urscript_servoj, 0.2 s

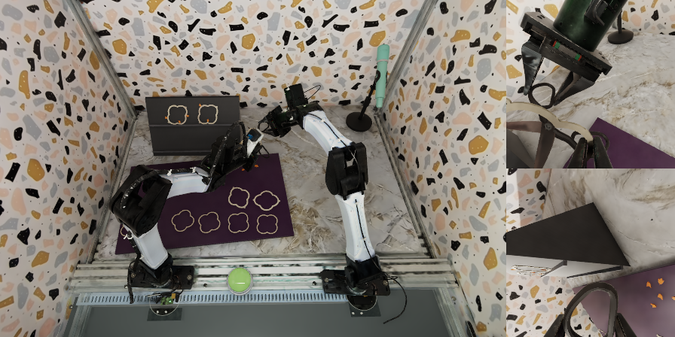R joints 21 137 125 -39 -34 72, 528 -14 156, 31 69 -65, -50 -46 -73, 39. L joints -33 100 53 29 8 14, 406 6 178, 71 -64 -30, -70 -69 -19, 5. Camera -199 -11 928, 56 4 -82, 3 -100 -2
servoj([0.3646, 2.3946, 2.1769, -0.6818, -0.5865, 1.2563]) # right
rq_move(147) # right
servoj([-0.5770, 1.7536, 0.9299, 0.5028, 0.1393, 0.2381]) # left
rq_move(241) # left

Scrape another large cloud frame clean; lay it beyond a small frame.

servoj([0.3650, 2.3911, 2.1599, -0.6762, -0.5898, 1.2158]) # right
rq_move(255) # right
servoj([-0.5841, 1.7508, 0.9241, 0.5593, 0.0974, 0.2352]) # left
rq_move(255) # left
